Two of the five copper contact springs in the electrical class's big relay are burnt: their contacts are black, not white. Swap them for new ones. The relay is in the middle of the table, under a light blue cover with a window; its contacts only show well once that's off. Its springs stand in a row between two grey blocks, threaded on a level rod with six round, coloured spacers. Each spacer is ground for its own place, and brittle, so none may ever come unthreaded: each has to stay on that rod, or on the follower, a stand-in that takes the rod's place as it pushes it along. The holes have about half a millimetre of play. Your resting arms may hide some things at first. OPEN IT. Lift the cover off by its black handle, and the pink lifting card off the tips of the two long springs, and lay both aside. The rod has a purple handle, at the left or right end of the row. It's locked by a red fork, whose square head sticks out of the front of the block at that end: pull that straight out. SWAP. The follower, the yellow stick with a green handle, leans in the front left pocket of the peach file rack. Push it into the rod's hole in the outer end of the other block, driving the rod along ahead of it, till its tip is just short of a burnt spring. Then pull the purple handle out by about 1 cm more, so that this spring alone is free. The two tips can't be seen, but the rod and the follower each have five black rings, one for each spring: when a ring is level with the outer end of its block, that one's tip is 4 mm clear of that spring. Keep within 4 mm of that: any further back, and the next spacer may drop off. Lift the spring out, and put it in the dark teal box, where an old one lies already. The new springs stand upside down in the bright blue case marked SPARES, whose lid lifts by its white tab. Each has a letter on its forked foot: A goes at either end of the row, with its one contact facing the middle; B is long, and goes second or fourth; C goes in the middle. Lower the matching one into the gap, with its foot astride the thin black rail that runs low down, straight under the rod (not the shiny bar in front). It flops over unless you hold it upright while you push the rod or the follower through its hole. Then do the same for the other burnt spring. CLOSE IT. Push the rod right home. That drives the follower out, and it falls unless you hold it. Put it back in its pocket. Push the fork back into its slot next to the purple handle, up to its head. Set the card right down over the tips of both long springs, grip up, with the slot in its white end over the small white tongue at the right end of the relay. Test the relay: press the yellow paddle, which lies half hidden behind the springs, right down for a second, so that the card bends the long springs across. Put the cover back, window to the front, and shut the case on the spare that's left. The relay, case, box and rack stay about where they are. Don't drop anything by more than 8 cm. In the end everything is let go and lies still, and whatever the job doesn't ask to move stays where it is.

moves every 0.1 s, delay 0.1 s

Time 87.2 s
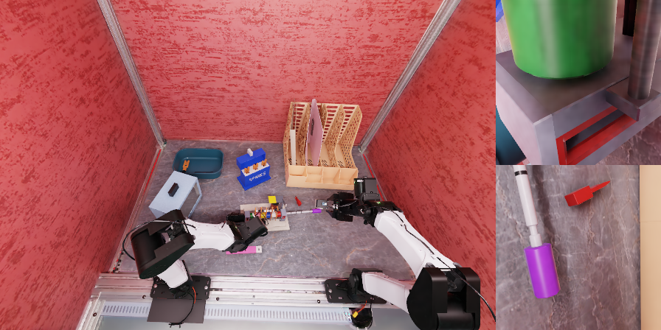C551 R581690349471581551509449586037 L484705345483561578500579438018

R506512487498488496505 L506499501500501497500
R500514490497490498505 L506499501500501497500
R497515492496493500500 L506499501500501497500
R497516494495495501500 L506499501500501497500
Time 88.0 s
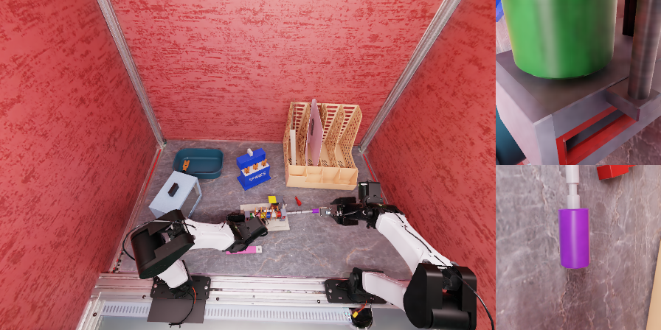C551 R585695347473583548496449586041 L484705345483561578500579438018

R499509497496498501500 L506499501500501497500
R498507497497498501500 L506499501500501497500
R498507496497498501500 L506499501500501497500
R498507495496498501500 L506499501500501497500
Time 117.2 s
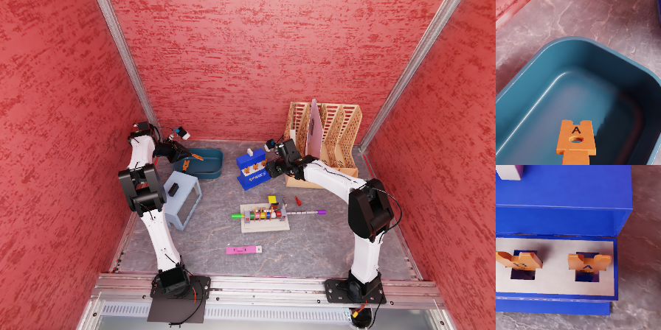C551 R524684395467574558587499550038 L432679409567561543554499416015

R496489510504502503500 L492500503501500495500
R496490509503502503500 L493499503502500496500
R497493507503502502500 L492499503502500496500
R499497504 L492500502502500496500
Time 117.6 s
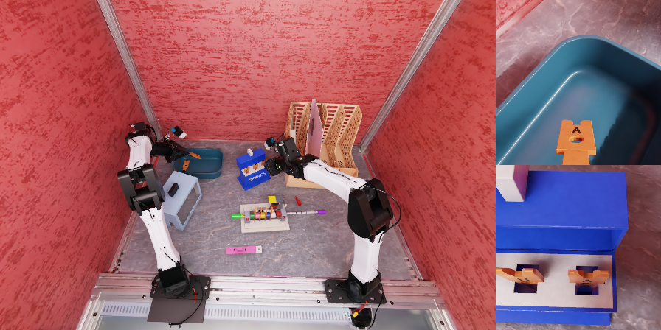C551 R523682397466572560587500549038 L429679411568559544556498417015

L492500502501500496500
R501502500 L493500503501501497500
R501502500 L494499503502501497500
R501502500 L496500500501501497500
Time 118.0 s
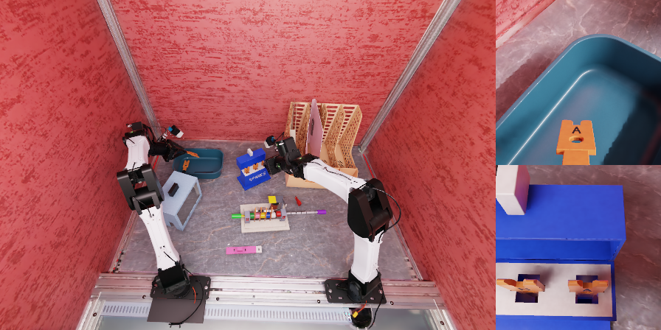C551 R522681398465571561587501549038 L426679413568557546557499418015

L499501497500501497500
L500500497500501497500
L501500497500501497500
L501500497500501497500
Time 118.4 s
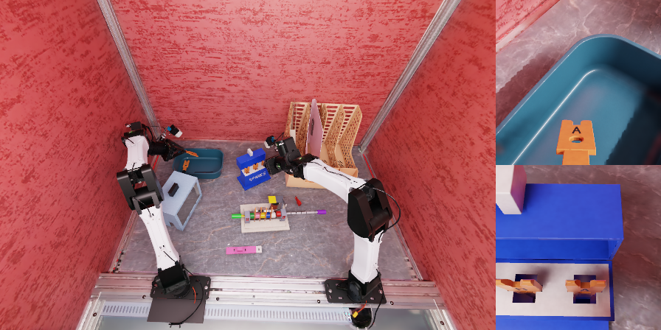C551 R523682398466571562588500548038 L425679413568557547557499418015

L501500497500501497500
L501501497
L500502498
L501502499
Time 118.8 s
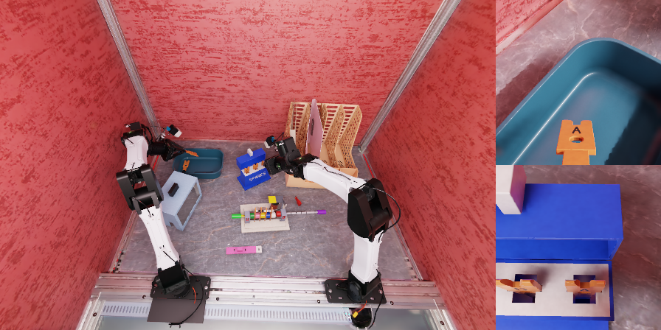C551 R523682398466571562588500548038 L425678413569555547557499418015

L501503499
L501502499
hold
hold
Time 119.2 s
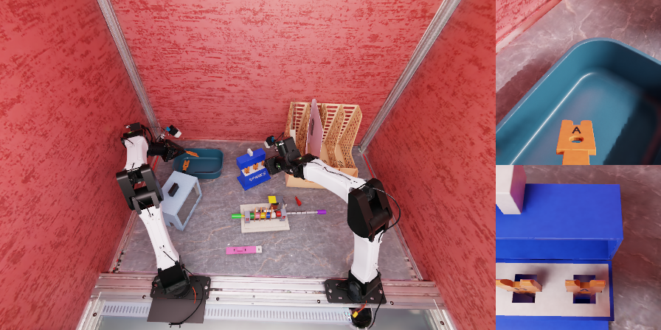C551 R523682398466571562588500548038 L425679413570555546556498417015

R498507506 L500513501501500501500
R495513513 L499525502503500501500
R493516518 L499533502503500502500
R493512519 L498526504505500503500
R493505516 L496515508506500503500
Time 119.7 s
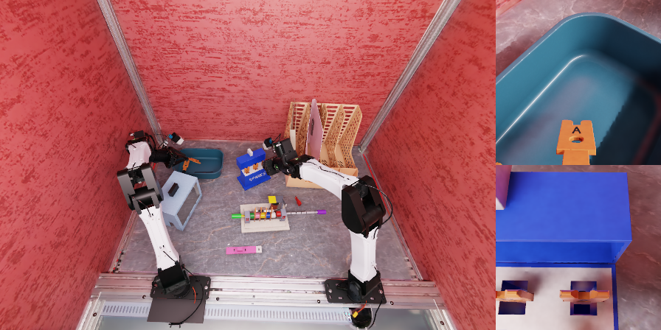C551 R522688401467573560588500548038 L426690411571555543556493418015

R494497512503500502500 L496507508506500503500
R493495511503499502500 L497508506505500503500
R493497510502499502500 L498512503
R493499509 L499513501501500501500
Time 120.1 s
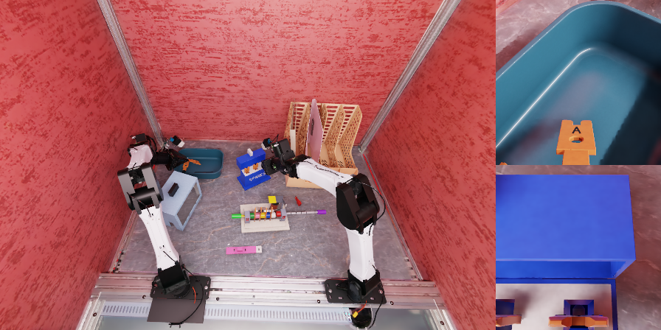C551 R520690404467573560588500548038 L426694412570555545556497417015

R494501507 L499510502
R494500506 L499510502
R493498507 L499512501
R494496506 L499509501
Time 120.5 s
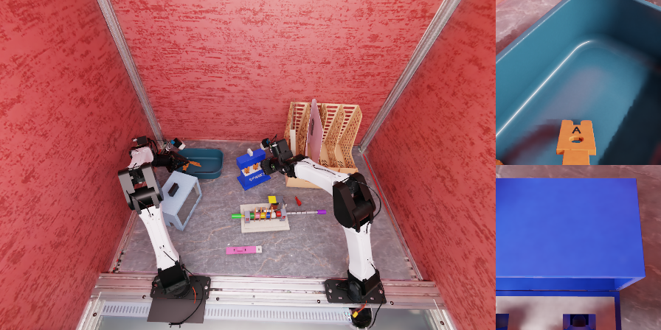C551 R519693405467573560588500548038 L426697411570555545556497417015

R495495505 L498506502500500501521
R496494503 L498503502501500501521
R496494503 L498502502501500501514
R496494503 L498501503
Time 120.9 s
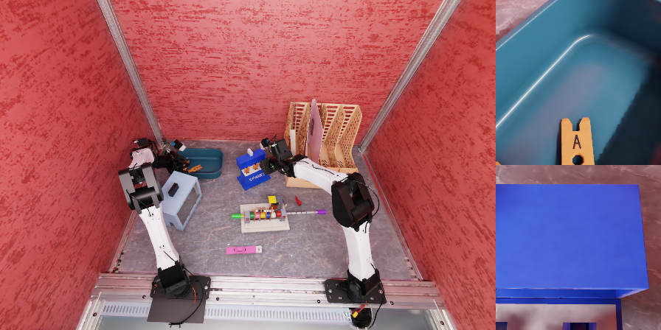C551 R519693406467573560588500548038 L426698411570555545556497417035

R496494503 L498500502
R497495503 L498500502
R498497501 L499498502
L499496502
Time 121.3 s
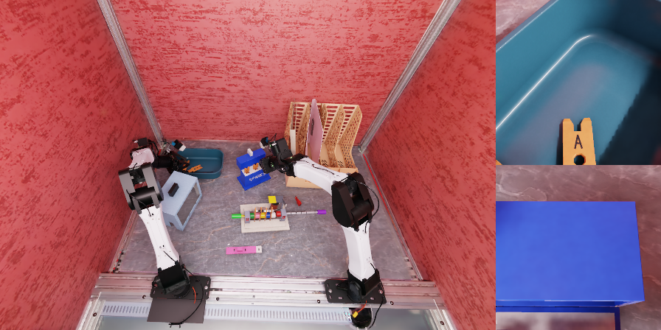C551 R519691407466571561588500548038 L426698412570555545556497417036

L499496502
L499496502
L499496502
L499497502
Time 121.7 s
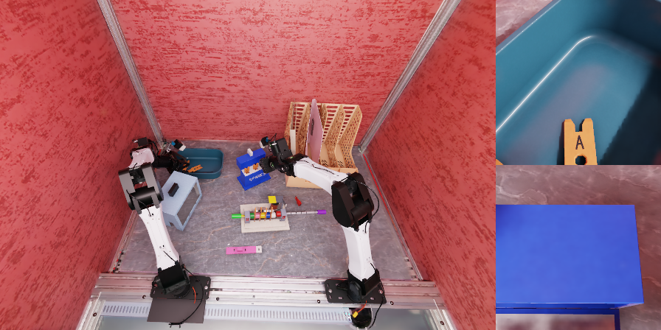C551 R519691407466571562588500548038 L426698412570555546556498417036

L499497502
L499498501
hold
hold
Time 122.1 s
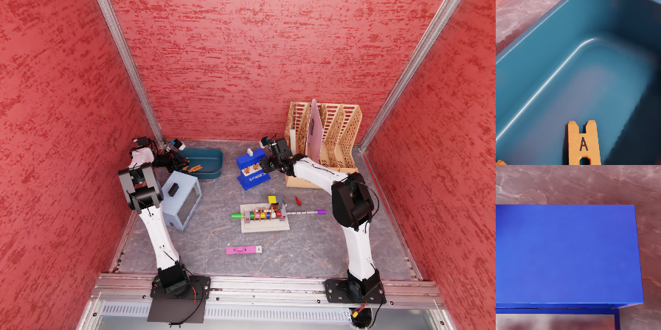C551 R519691407466571562588500548038 L426697412570555546556499417036

R500501500500500500481
R500501500500500500481
R500501500500500500490
R501501500500500499494
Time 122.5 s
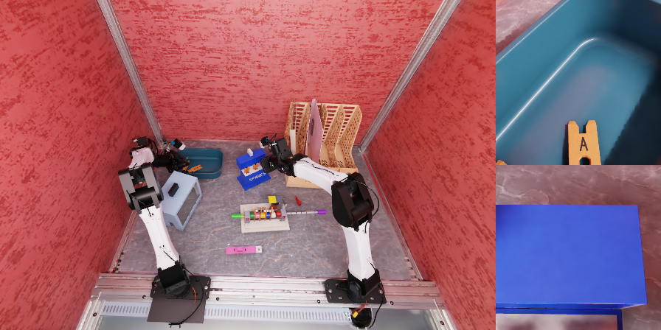C551 R518691407466571561588501548026 L426697412570555546556499417036

R501501500500500499494
R501501500500500499494
R501501500500500499504
hold
R503489497
R504477494498500499500
R504468493
R504460493
R504458493
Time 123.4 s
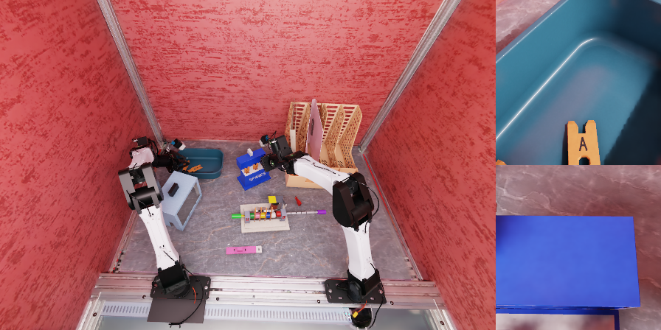C551 R518688407466572560588500548025 L426697412570555546556499417036

R504455493
R504453493499500499500
R504452494
R503448496500500500500
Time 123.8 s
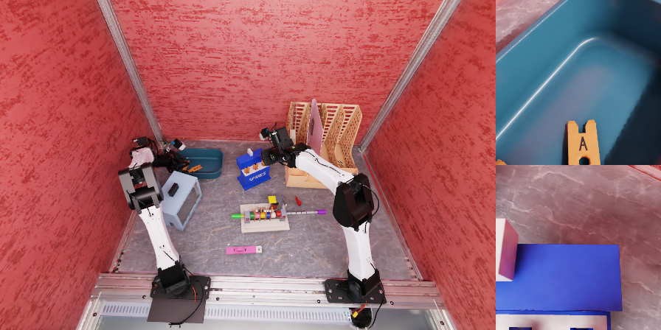C551 R518678407467573560588500548025 L426697412570555546556499417036

R501450498502500501500
R502471497
R504494495497500498500
R505510494495500497500
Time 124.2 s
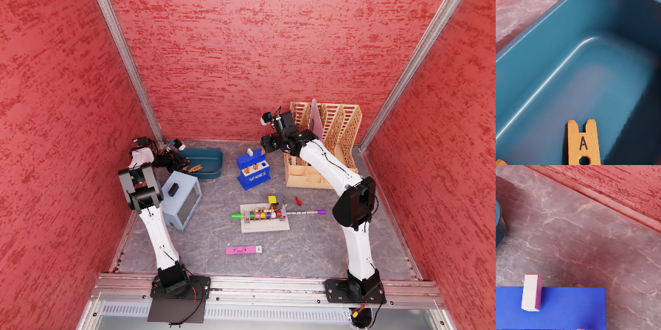C551 R517660409464568565588500548025 L425697412570555546556499417036

R504512495495500497500
R503505497497500498500
R503500497
R502497498
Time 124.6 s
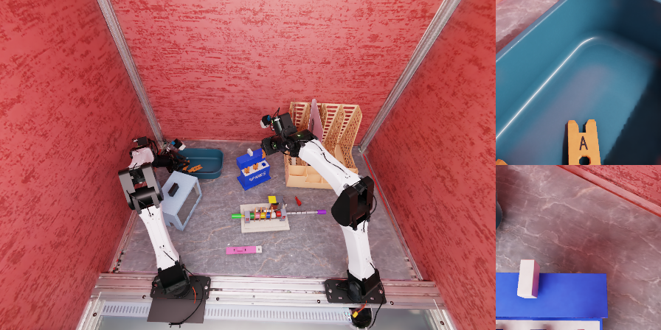C551 R517663408466571561588500548025 L425697412570555546556499417036

R502497499
R501497500
R501496500
R500496500
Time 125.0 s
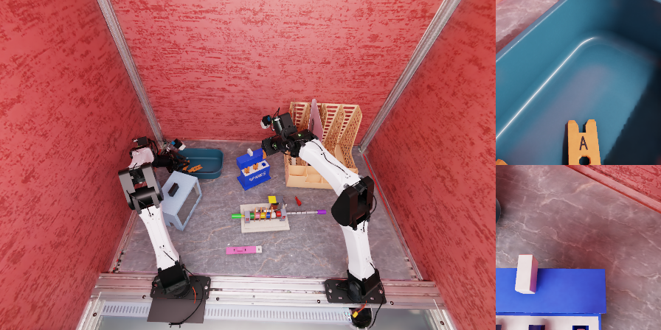C551 R518664407467572561588500548025 L425697412570555546556499417036

R500497500
R500497500
R500497500
R500497500
R500497500
R500497500
R500497500
R500497500
R500497500
R500497500
R500497500
R500497500
R500498500
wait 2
R498498489497500504500 L497485498
R496497478493499507500 L494470495
R495496472491499509500 L492461495502500501500
R495494466488500512500 L497450498507502503500
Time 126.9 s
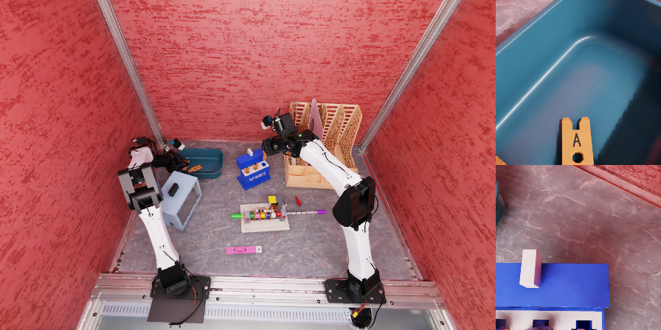C551 R518663405465573559588503548025 L425696411570555545556496417036

R496495462486501513500 L507444499510503505500
R496499462484501512500 L513442500512504506500
R497500461482502514500 L523445504518505509500
R497501460479502515500 L535453507521506511500
